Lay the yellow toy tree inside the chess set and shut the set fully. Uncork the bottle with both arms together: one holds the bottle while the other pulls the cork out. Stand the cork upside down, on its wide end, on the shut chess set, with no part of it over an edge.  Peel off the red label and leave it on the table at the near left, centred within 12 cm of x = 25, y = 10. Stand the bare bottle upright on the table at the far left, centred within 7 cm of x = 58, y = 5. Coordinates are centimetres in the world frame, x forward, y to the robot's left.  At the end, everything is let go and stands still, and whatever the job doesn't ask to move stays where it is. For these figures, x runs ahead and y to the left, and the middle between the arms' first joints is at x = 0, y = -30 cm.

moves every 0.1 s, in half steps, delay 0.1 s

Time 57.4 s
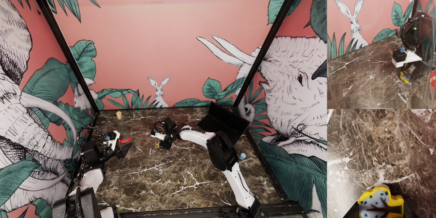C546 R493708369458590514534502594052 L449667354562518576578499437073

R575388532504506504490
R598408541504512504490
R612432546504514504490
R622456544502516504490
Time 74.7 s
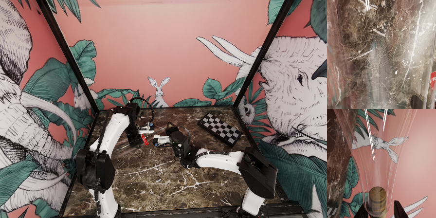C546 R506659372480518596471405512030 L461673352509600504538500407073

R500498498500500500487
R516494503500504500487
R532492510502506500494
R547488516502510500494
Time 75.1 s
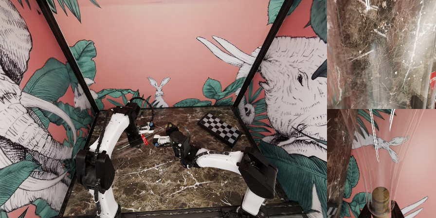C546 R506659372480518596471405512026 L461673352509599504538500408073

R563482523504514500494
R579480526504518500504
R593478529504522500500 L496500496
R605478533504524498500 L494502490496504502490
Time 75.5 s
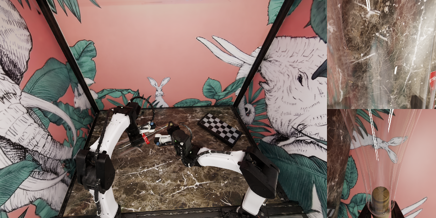C546 R507658373478517596471405510026 L463673354511599506539502408073

R612476538504528498500 L489502485494502506490
R620476540504530498504 L485502483492502506490
R618474536506528498504 L483502483492500508490
R630472540506532498500 L483502483492500508490
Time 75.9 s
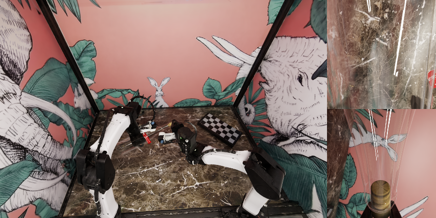C546 R512656375476517595470405510021 L465672354514599507538501407073

R500500500500500500500 L481502483492500510490
R500500500500500500500 L490502492496500504490
R465506480498490500500 L506500506
L511500517506498496490
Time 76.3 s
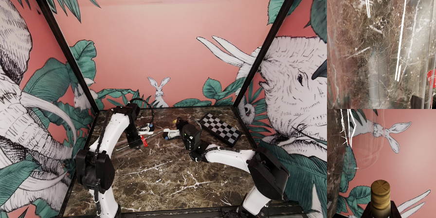C546 R518655379481517597470405511021 L460673350507600500537498407073

R512502503 L513500521508498494490
R508502500 L511498521508498494490
R506502500 L509498518506496496490
R506502500 L509498512504498496490
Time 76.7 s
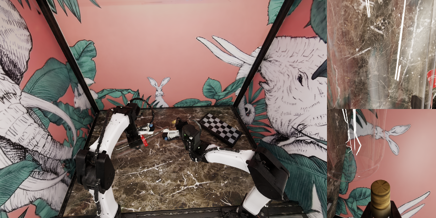C546 R518655379480517597470405510021 L461673351508600502537499407073

R504502498 L508500508
L504500506
L502500504
hold
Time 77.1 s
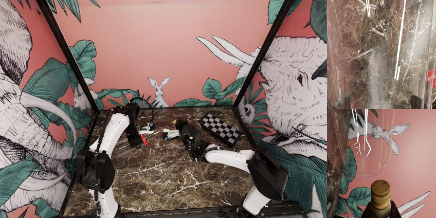C546 R518655379481517597470405511021 L461673352509600503537499407073

hold
hold
hold
hold
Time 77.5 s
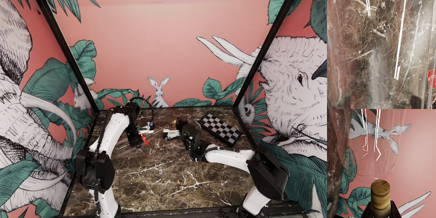C546 R518656379481517597470405511021 L461672352509599504538500407073

hold
R524508505497504514500
R545516512495508530500
R585528524487516557500
R608528535486520581500
R620528540485524599500 L502496504506496492490
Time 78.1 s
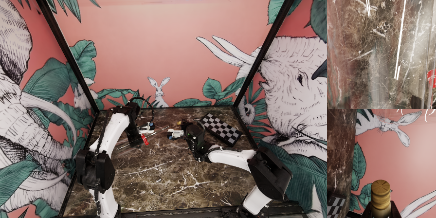C546 R529662381486522597484403519021 L461673352509600503538500407073

R618528540485524607500 L504492508513492485490
R612528540486522613500 L507484514523486475490
R608530539486520615500 L505474514534480466490
R606530539486520615500 L507458518542476460490
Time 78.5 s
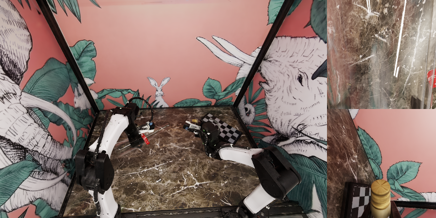C546 R553670388495527596534410527021 L462674353516599507541500409073

R604532541486518615500 L513448527546476456490
R600542541486518615500 L518448537550476454490
R598556541482516613500 L522454543550476452490
R582570536481512601500 L522458545550476452490
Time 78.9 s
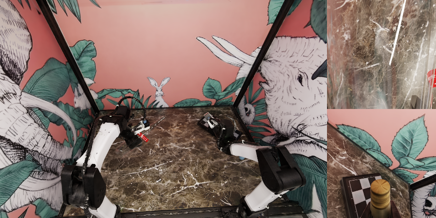C546 R577674395497531595580443521021 L462670354530592526553506416073

R566566535486508587500 L522452549554476451490
R542556536495502570500 L519446553556478453490
R528550535499500554504 L519440555558478453490
R525554531504498540500 L519436559560480453490
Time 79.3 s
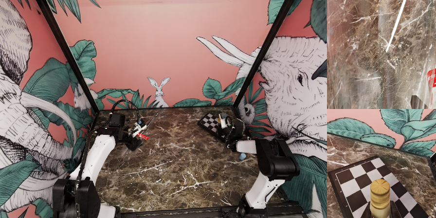C546 R592688398494539592597482514021 L464671356541580543566507425073

R523556531504496532500 L519434559562480453490
R519546529507496524500 L517430559564480455490
R511534527509496516500 L515424559566480457490
R499518522511494511500 L513416559570480457490
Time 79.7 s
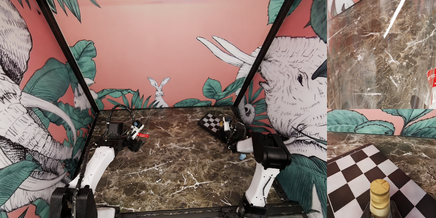C546 R598700400490541591599498511021 L465673360547565559576504435073

R493514520512494505500 L513410557572480457490
R495506518510494502500 L513404555574480458490
R495502516508494500500 L511396553576478458490
R495502514506494500500 L510392551576480462490
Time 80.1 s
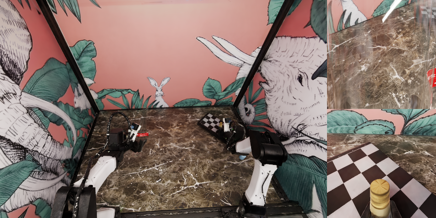C546 R598702401489538592599501512021 L466674364548548574584498446073

R497502512504494500500 L506396548572480465490
R497502512504494500500 L500400538561484475490
R497504512504494500500 L497400528553488485490
R498504508 L497400518549492490490
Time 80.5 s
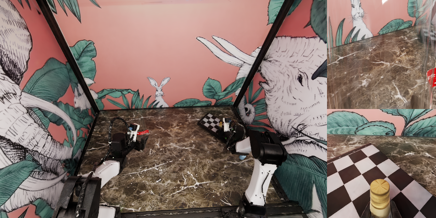C546 R598702402488537592599501513021 L467673368547531583588494453073

R498502504 L497410514542494494490
R498502500500498500528 L498420510538496496490
R498502502500500500528 L498426508536496496490
R500502500500500500518 L498428506534498496490
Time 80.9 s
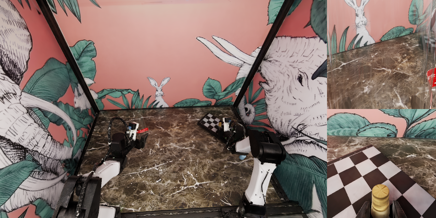C546 R598702403486536592599501514039 L467670370546526585589495454073

L500432506532498498490
L500436506530500497490
L500440506528500497490
R500482494 L500452506522500499490
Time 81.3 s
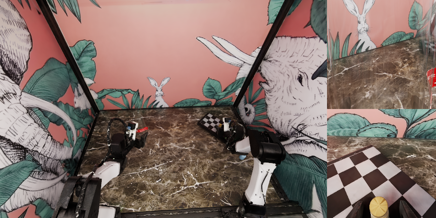C546 R598702403486536592599501514047 L467666370545520587589497455073

R502462490 L500466504516500499490
R503436484 L500480502510500500490
R503412480 L500490502
R495406474
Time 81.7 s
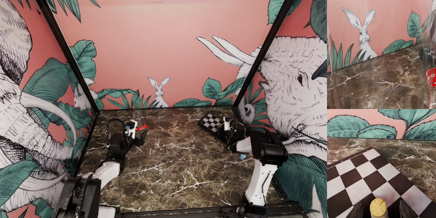C546 R598697402486536592599501514047 L467661370545512588589500455073

R486420467496496500500
R452444454492488502500
R421456444488478503500
R389460435488470505500
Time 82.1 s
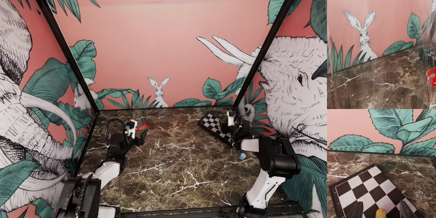C546 R596682400485533593599500516047 L467661371545511589589500455073

R365456431490464506500
R359454427492462506500
R363456427492464506500
R367458425490464506496
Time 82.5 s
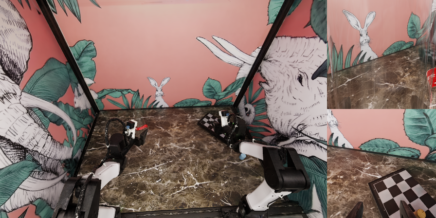C546 R576673392468533589594502534047 L467661371545511589589500455073

R369460426490466506500
R369460426490466506495
R371456428490466506500
R373448432492466508500
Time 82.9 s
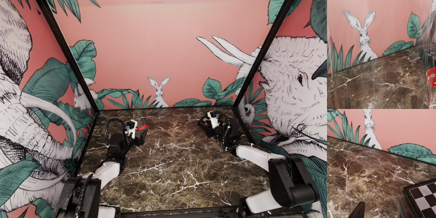C546 R555667382450534580586504552043 L467661371545511589589501455073

R375436434494466508500
R375430434496468508500
R375430432496468508500
R377432432496468508495
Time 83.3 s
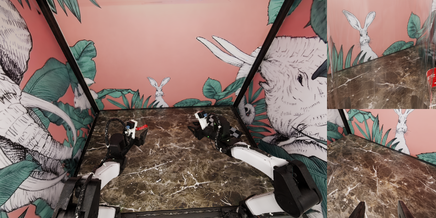C546 R533659373435534568573507567043 L467661371545511589589501455073

R381434432496468506495
R381438434494468506500
R379444434492468504500
R381460440490470504500
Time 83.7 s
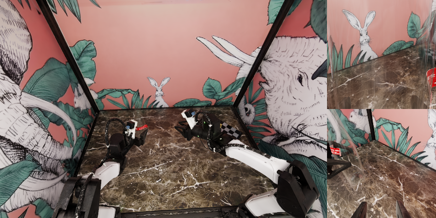C546 R512647363422530554559509580038 L467661371545512588589500455073

R385470444490470502500
R402488465490480500500
R417502486492486500500
R432514503492494500500
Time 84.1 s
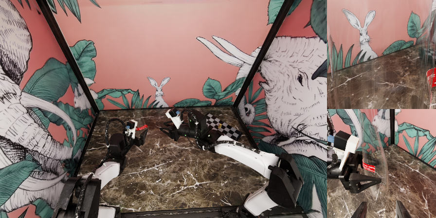C546 R493642357414529541546511588038 L467661371545512588589500455073

R439520513494498500500
R462508508
R480492501
R492480496
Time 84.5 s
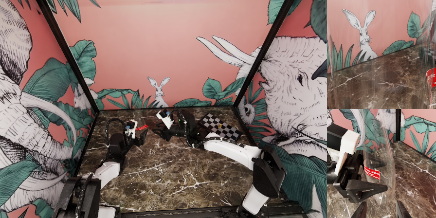C546 R485647359413533537543513589038 L467661371545512588589500455073

R494476496
R494476496
R496478496
R498482496
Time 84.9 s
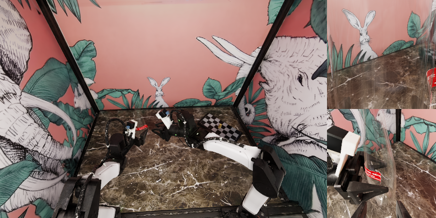C546 R484646359413532538544514589038 L467661371545512588589500455073

R502488498
R502490498
R502490498
R502490496
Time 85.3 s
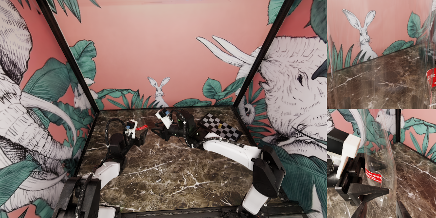C546 R484646359413532538544514589038 L467661371545512588589500455073

R502490496
R502490496
R502494498
hold
hold
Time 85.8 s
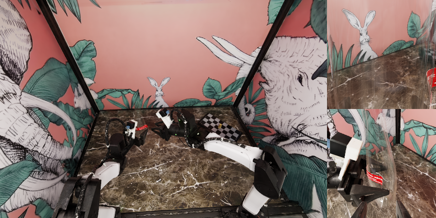C546 R484644358413530539544514589038 L467661371545512588589500455073

hold
hold
R500504500
hold
hold
R500504500
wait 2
R486510509496502500500
R469516517492502502500
R459520520492502502495
R455536524490502500495
R459546522490502498495
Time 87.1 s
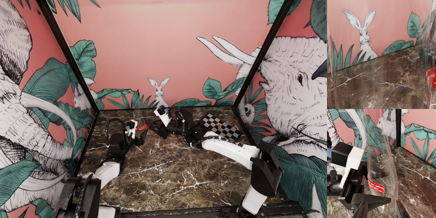C546 R480642360412528538544515589035 L467661371545512588589500455073

R463540522492502498500
R463532520496502498495
R463528520
R473528515
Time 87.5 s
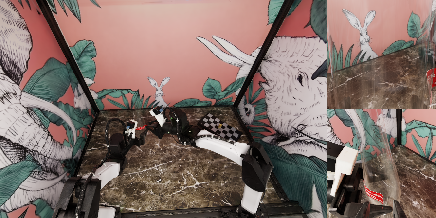C546 R475645362412529538544517588030 L467661371545512588589500455073

R483530511
R492528510
R492526508
R492526508
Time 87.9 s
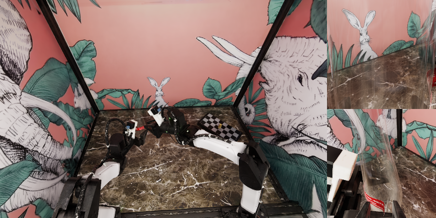C546 R474646363412529538544516588029 L467661371545512588589500455073

R494524506
R494516504496502500472
R496504502498500500472
R498498502500500502489
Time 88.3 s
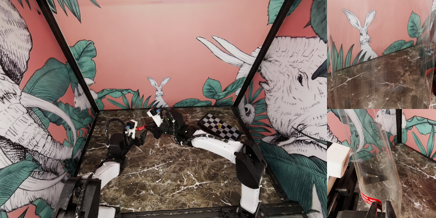C546 R472649363413531537544518588007 L466662371544513589590500456073

R506500510 L510494494
R506500508 L510494494502506500490
R504500506 L510492496502506498490
R512496499 L510494496
R518494493 L510494496
R527490485 L508494496
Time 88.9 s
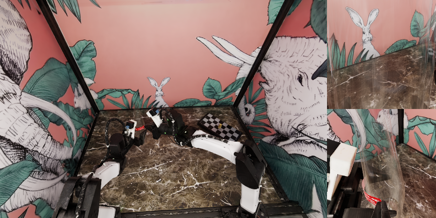C546 R472649363412531537543518588002 L466662371543513589590500457073

R535488480 L508494496
R541484474 L506494496
R544480470 L498494502
R550474458 L488494505502492500490
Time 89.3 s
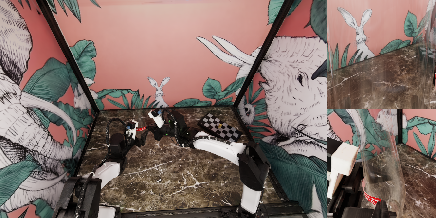C546 R475649361413530538544518588001 L469662370549513586587499451073

R556468451 L482496507502490500490
R557466445 L482496507502490502490
R553466445 L486496505502492502490
R538482458 L488498505500494500490
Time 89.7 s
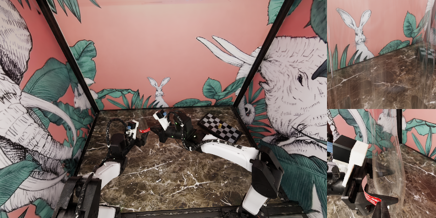C546 R481644356413529539545517588001 L469661370548512587588499452073

R526498469496498496500 L490498504
R517510479494498494500 L494498502
R515516481494498494500
R515512483494496494500
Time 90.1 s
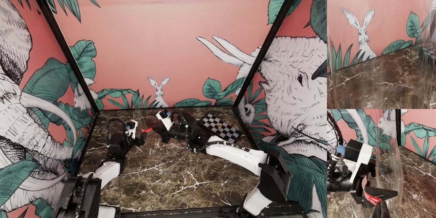C546 R484641354413528540546517587001 L467661370546512588589500454073

R515510481494496496500
R511504483496496496500
R507496486
R502494492
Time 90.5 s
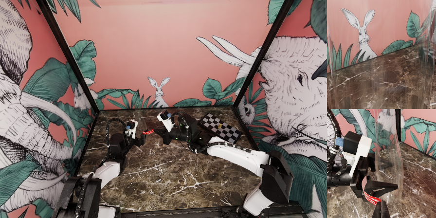C546 R485643353414531540546518587001 L467661370546512588589500454073

R500498496
hold
hold
hold
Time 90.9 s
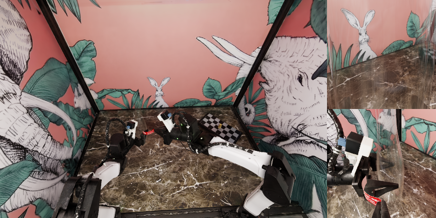C546 R486643352413531539546518587001 L467661370546512588589500454073

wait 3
L487502511500496500490
L475504523500490500490
R489516489 L450508546502480500490
R479532477 L431518567502472500490
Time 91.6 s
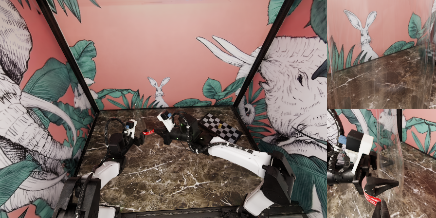C546 R485643352413531539545518587001 L465660372544511589590500456073

R460562456500498498500 L412530584500464500490
R443578439500496498500 L401532591500458500490
R431592435500498498500 L395526593504456500490
R427604438500500498500 L395520593506456500490
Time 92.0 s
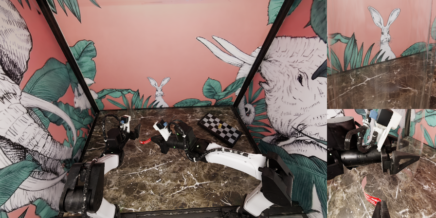C546 R480652342412533534541517590001 L453664384529512595596500471073

R427610442498502498500 L393518591508456500490
R429606444 L392518589506456498490
R429598444500506502500 L392522587506454498490
R429596442500506502500 L392524585506454498490
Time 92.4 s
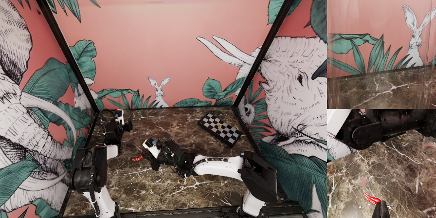C546 R469670329412538529538516591001 L437666399509509599600501491073

R426592452500506502500 L410534572504462500490
R424588464500506502500 L429544557502468500490
R419572486502508506500 L454560542500478500490
R410550500504508508500 L470570533500486500490
